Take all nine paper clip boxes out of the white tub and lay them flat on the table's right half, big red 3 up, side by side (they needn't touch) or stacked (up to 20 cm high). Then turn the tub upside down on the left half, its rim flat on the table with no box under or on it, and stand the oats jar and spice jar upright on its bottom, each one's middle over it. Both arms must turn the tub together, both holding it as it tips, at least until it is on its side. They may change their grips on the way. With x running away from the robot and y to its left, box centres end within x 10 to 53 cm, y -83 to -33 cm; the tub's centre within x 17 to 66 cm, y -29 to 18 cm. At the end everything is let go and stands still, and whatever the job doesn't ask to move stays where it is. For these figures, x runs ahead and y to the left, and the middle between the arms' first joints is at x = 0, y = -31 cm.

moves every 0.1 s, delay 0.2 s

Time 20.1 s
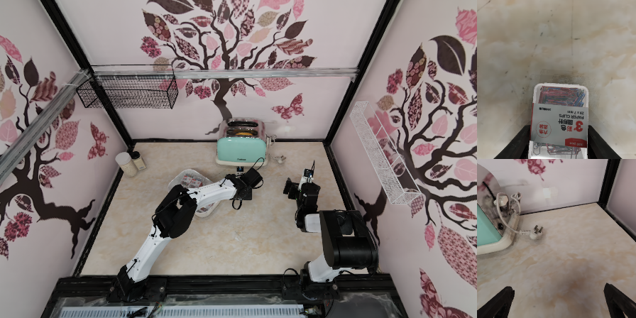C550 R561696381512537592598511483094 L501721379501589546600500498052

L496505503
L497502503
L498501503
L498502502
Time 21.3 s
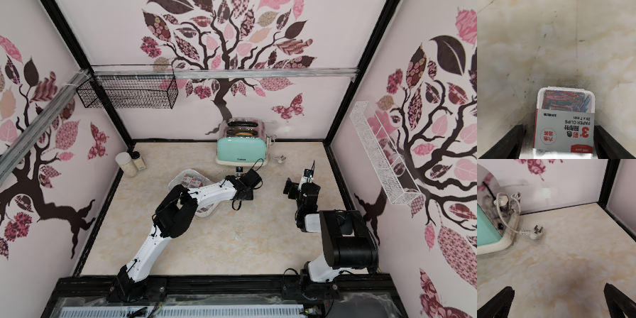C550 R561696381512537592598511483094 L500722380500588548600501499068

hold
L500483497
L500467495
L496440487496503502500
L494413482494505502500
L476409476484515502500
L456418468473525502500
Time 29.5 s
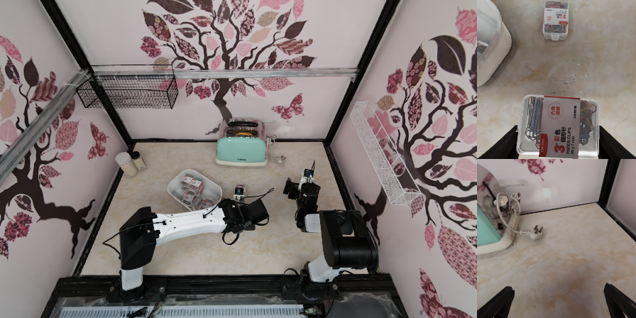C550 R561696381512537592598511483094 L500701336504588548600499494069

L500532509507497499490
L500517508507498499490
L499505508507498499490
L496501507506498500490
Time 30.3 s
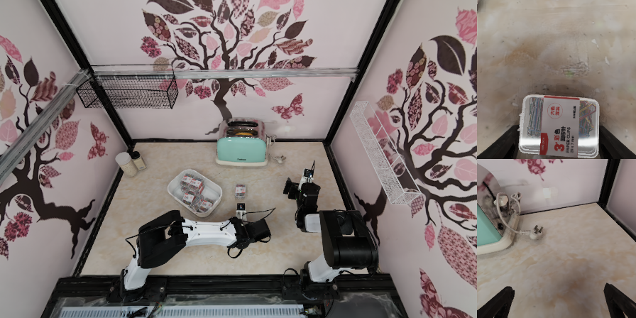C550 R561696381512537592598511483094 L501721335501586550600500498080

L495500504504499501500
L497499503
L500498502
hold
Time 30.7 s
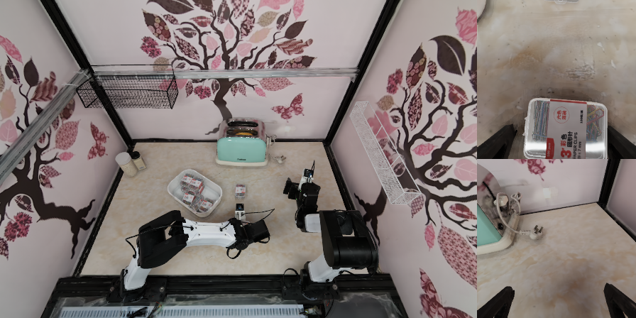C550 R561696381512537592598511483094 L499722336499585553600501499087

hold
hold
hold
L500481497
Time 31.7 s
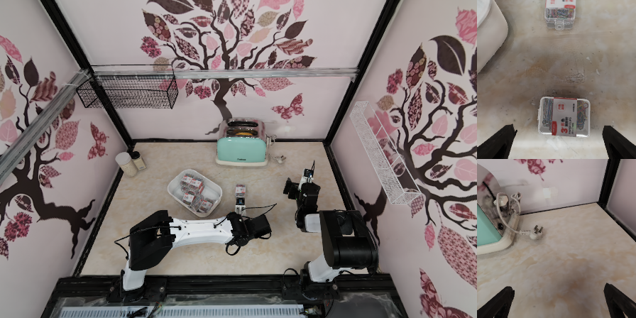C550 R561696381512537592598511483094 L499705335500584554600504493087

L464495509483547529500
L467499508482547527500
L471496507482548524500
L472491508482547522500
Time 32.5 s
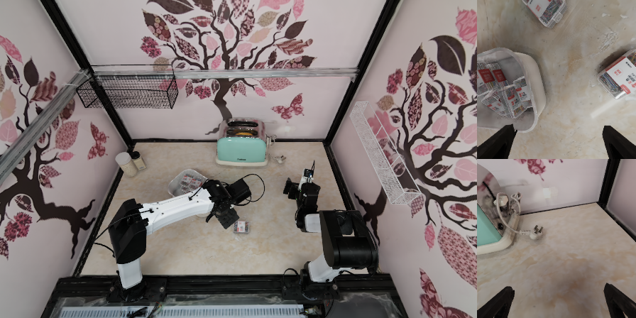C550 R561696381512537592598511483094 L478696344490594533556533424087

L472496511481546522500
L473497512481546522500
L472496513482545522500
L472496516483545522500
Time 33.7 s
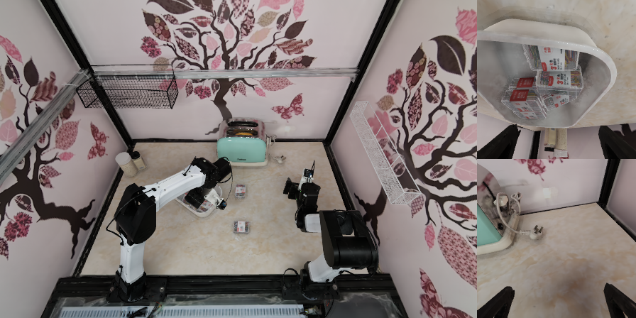C550 R561696381512537592598511483094 L450698361462589524448501415080

L502503501498502498500
L500503499497501499500
L500503498497501499500
L500502497497500499500
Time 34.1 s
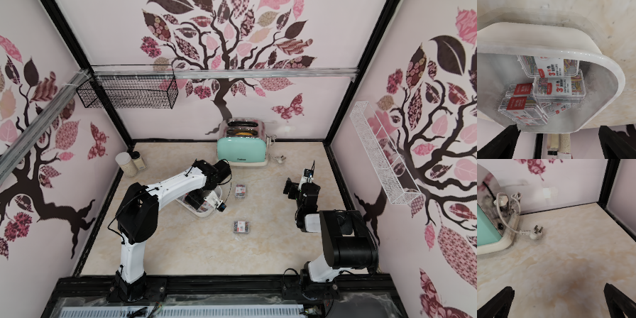C550 R561696381512537592598511483094 L450701362462589525446500416080

L500502497497500499500
L501502497
L501502497
L500501498
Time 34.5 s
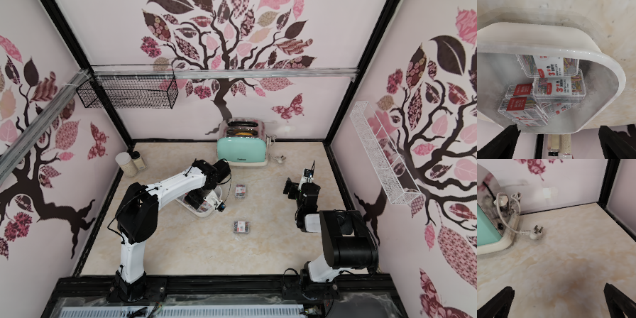C550 R561696381512537592598511483094 L450701362462590524445499416080

hold
hold
hold
hold
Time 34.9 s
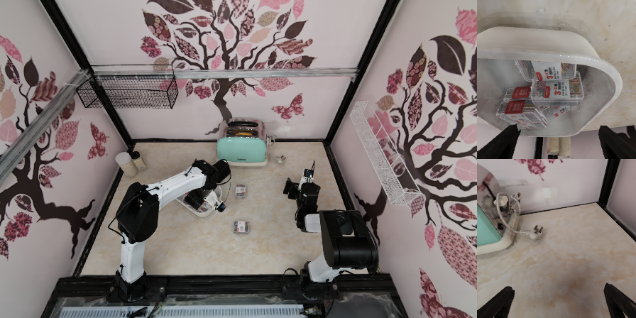C550 R561696381512537592598511483094 L450702362463590522445498416080

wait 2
L499509504
L498519507501501499500
L497525507
L498527506
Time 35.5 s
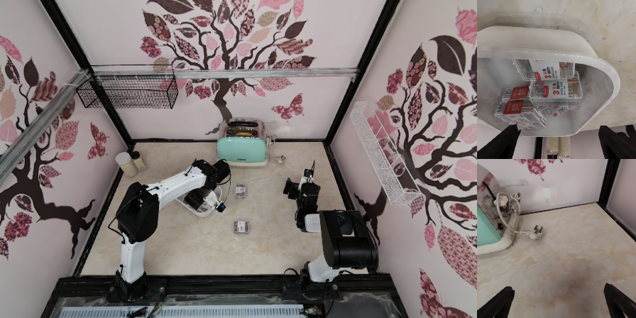C550 R561696381512537592598511483094 L449702362463590522445497416080

L500524505
L502521505
L502520504
L501520503
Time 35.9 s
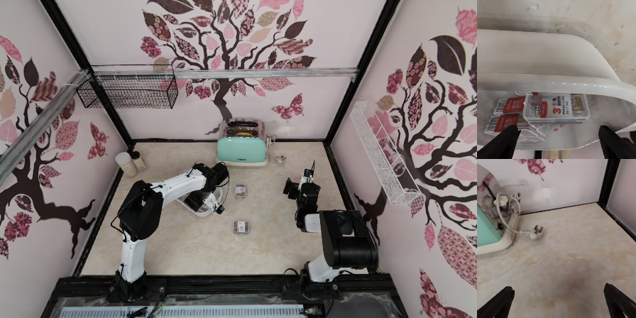C550 R561696381512537592598511483094 L448709363462590521445497417080

L501515502
L501510502
L500506500
L500505500
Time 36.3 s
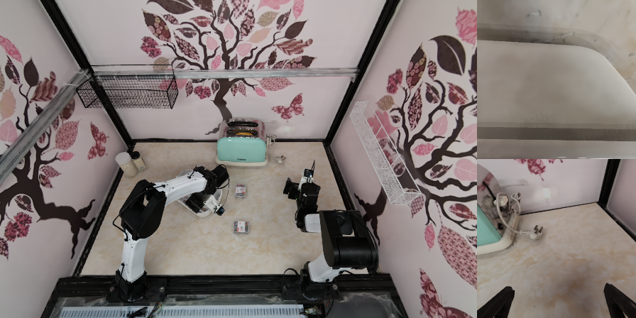C550 R561696381512537592598511483094 L448713364463590522445498417080

L499505499
L499505499
L499504499
L499503498
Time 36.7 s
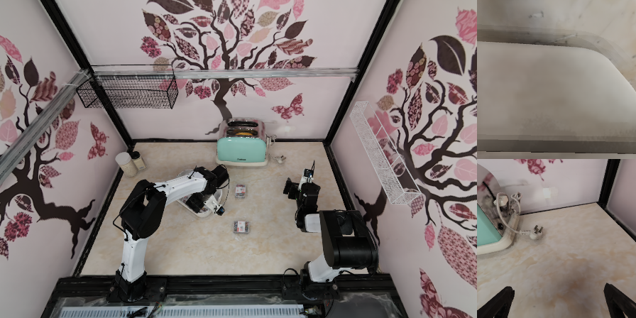C550 R561696381512537592598511483094 L448714364463590523445499417080

L499501498
L499501498
L499500498
L499500498
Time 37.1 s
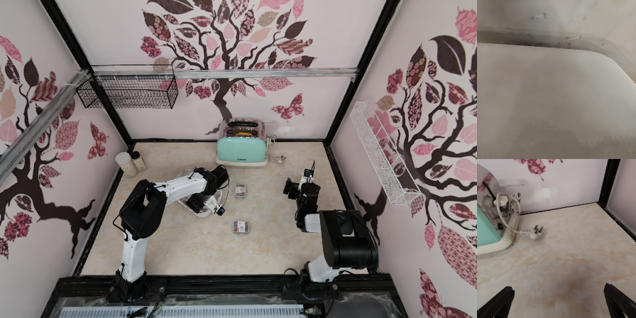C550 R561696381512537592598511483094 L448715364464590523444499417079

L499500498
L499500498
L499500498
L499500498
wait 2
L499500499499501501477
L499500499499501501477
L501499501500500500487
L502499502501500500489
L502499502501500500489
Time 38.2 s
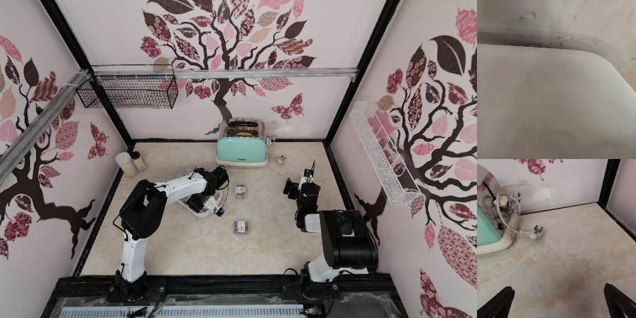C550 R561696381512537592598511483094 L448715363463590522445498417068

L502499502501500500489
L502499502
L501499502
L501499502
L501499502
L501499502
L501499502
L501499502
L501499502
L500499502
L500499502
L501499502
L501500502
L501500502
L499484503
L498469504
L495446501499500499490
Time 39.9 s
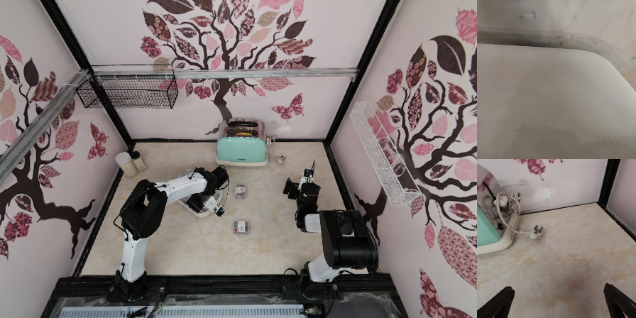C550 R561696381512537592598511483094 L448714364463590522445497417068

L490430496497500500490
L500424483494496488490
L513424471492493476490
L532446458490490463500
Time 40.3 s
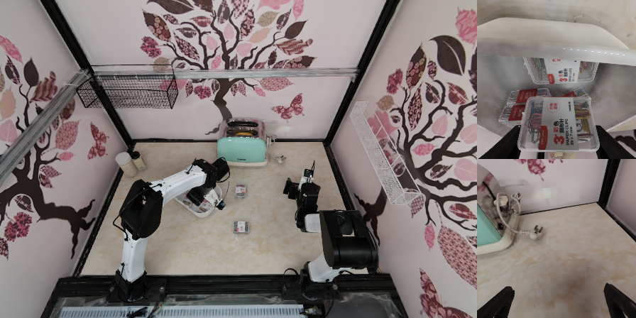C550 R561696381512537592598511483094 L449702367464590523445499416064

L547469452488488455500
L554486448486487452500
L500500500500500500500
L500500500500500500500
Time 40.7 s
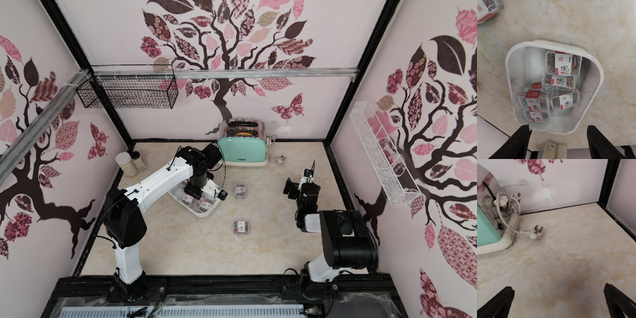C550 R561696381512537592598511483094 L456687358491598516454510412056

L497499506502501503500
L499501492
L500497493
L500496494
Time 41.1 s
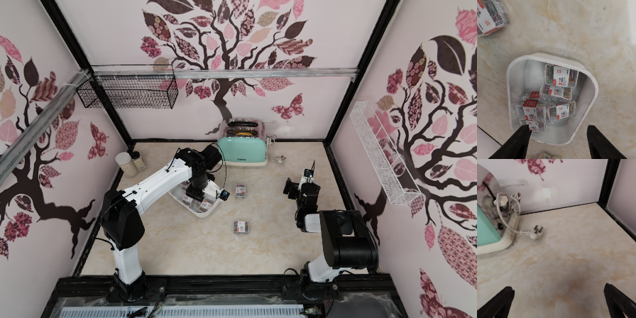C550 R561696381512537592598511483094 L458688358494599514456510411056

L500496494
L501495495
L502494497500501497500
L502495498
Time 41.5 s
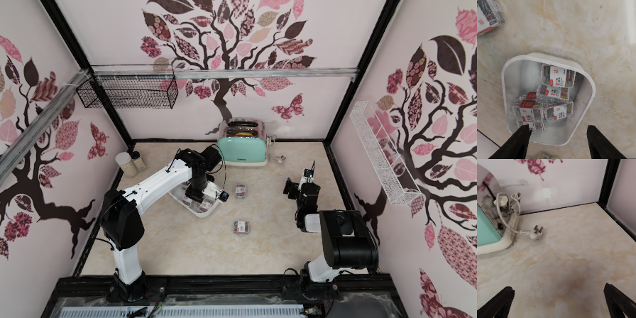C550 R561696381512537592598511483094 L457688357493599513456509411056

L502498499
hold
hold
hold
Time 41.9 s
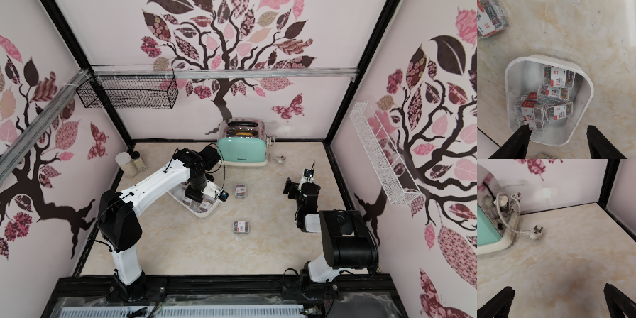C550 R561696381512537592598511483094 L458687356496599514456511411056

hold
L492508510499504505513
L485515519497508510513
L478531530497511513519
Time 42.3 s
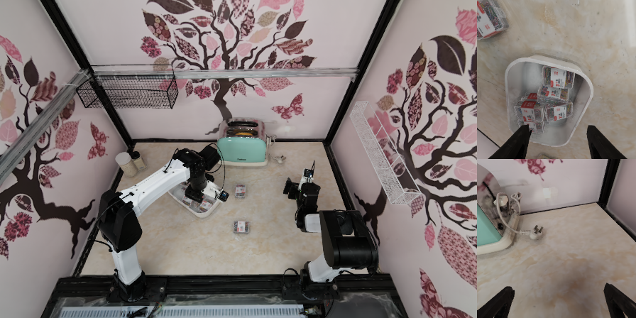C550 R561696381512537592598511483094 L458687356496599514456510411059

L473546537497512516512
L476550528497509514508
L483546520498506510500
L490531511500504506500
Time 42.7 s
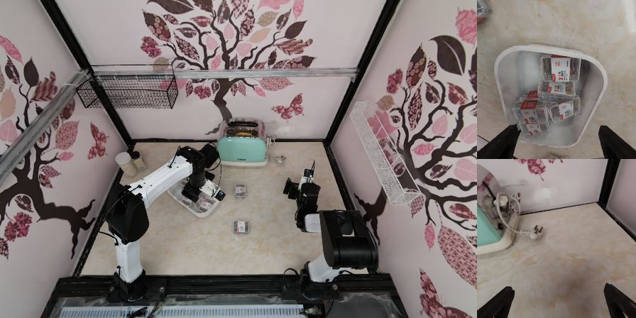C550 R561696381512537592598511483094 L453694363488599511448503415080

L494519509501502504500
L495511508501501503500
L495509506500500503500
L494509505500499503500
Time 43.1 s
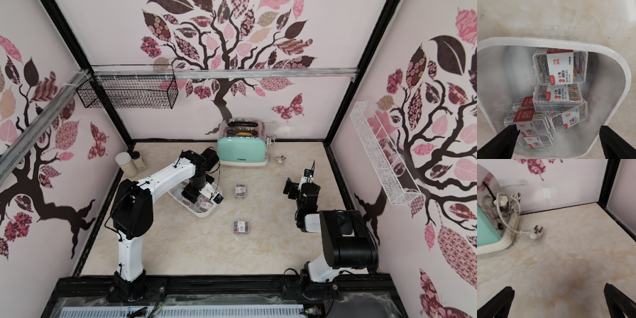C550 R561696381512537592598511483094 L451701365485598510444500417081

L494509504500499504500
L495509503499499503500
L496508502
L498504501
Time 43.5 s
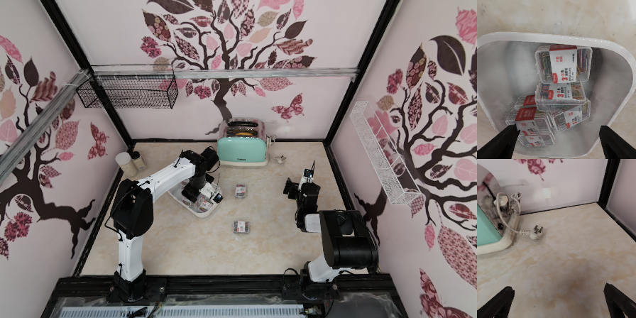C550 R561696381512537592598511483094 L450702367484598511444500417081

hold
hold
hold
hold
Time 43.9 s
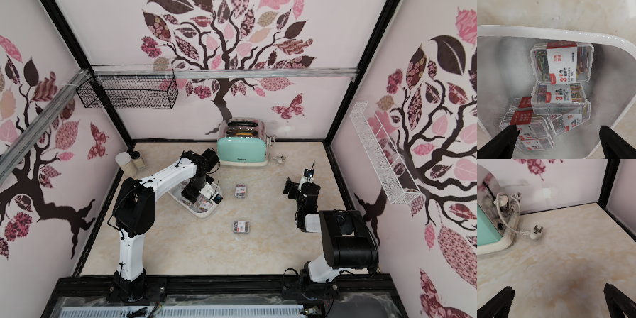C550 R561696381512537592598511483094 L449704367482598510444498417081

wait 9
L499512499501501501500
L498524500501501502500
L498530500
L499530501
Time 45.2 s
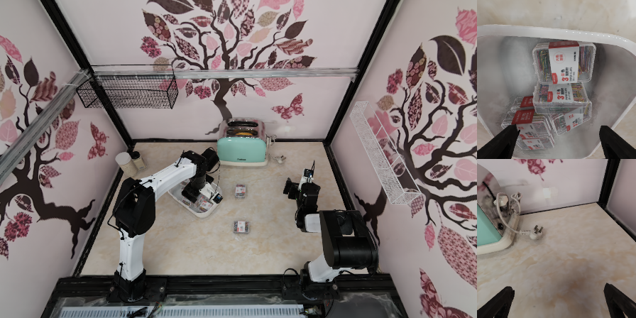C550 R561696381512537592598511483094 L449704367482598510444499417081

L500527503
L500526503
L500520502
L500514501
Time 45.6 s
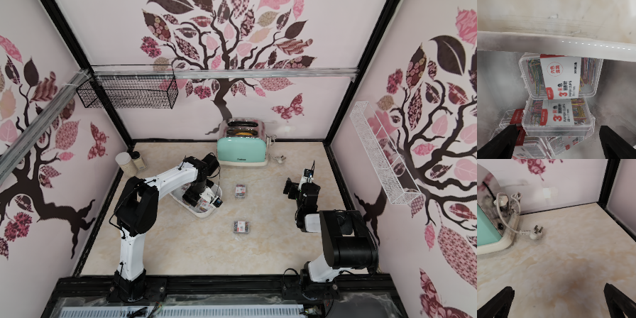C550 R561696381512537592598511483094 L448712367481598510444498417081

L500509501
L499508500
L498508499
L498507498
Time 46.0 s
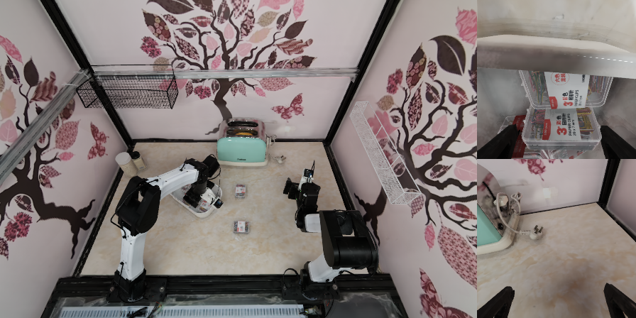C550 R561696381512537592598511483094 L449714368482598512444499417081

L499505498
L500502499
hold
L500500500500500500475
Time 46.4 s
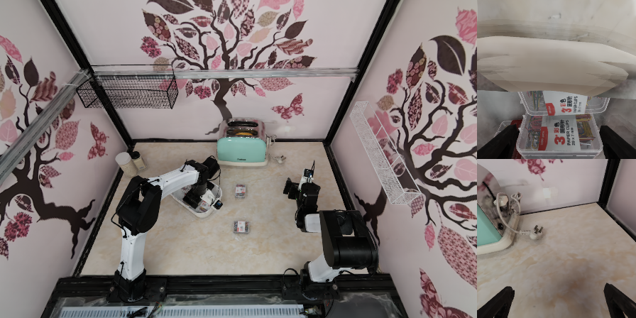C550 R561696381512537592598511483094 L448716367481598511444499417081

L499500500500500500475
L500500499500500500486
L500500499500500500489
L500500499500500500489
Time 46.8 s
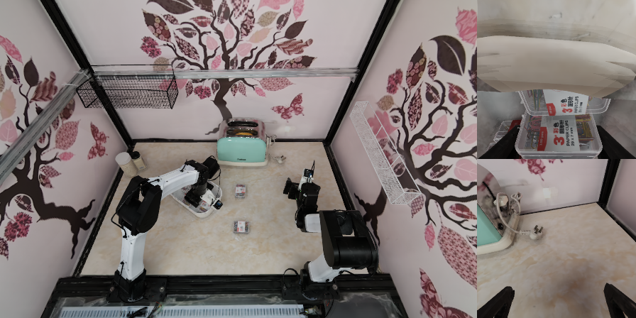C550 R561696381512537592598511483094 L448716367481598511444499417068

L499500500500500500489
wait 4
L500484499
L500469499
L499446495498500500490
L499424493498499500490
L517415485498495488490
L532414473497491477490
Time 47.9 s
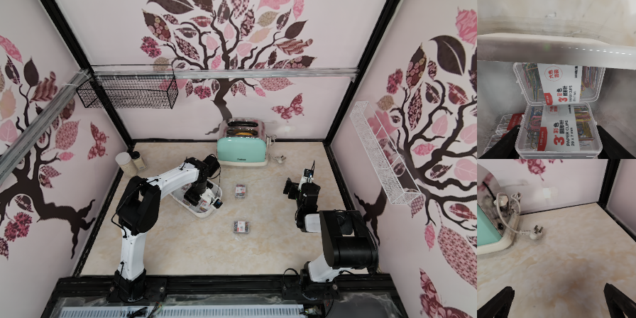C550 R561696381512537592598511483094 L448710367480597510444496417068

L553435461494487464490
L572455455492485454490
L580471451490484450490
L582477453489484449490
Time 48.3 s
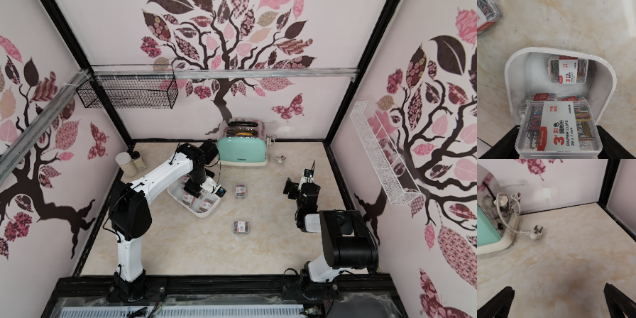C550 R561696381512537592598511483094 L457691363499600508450507414068

L585472459490483447490
L587463464492483445490
L588454466493483442490
L588447467494483440490
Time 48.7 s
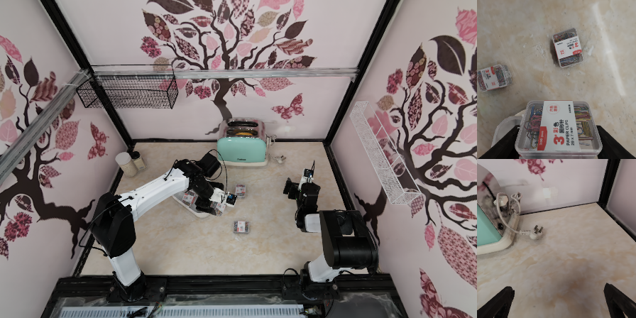C550 R561696381512537592598511483094 L476692344536593497467510406068

L587446468493484439490
L586444468493484439490
L579453466493487442490
L572461460494489443490
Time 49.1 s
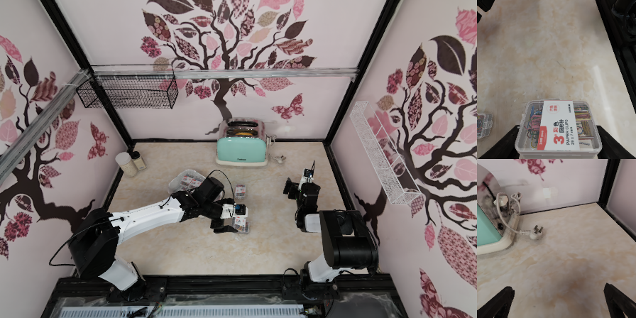C550 R561696381512537592598511483094 L496693328571570498488510401068

L557488466496492456490
L544515473498495467490
L529529484499496477490
L520527497501497483490
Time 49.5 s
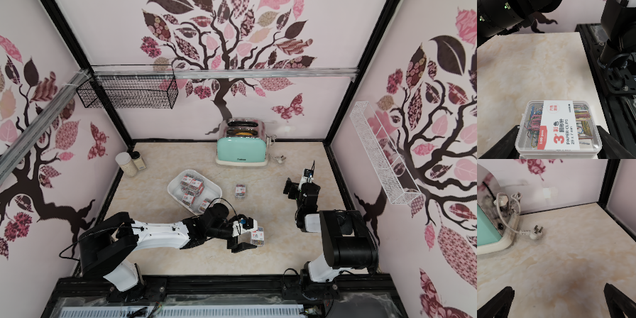C550 R561696381512537592598511483094 L511699314589546499497503400068

L519501508504497483490
L520487512506497483490
L517483509505498485490
L515487508504499487490
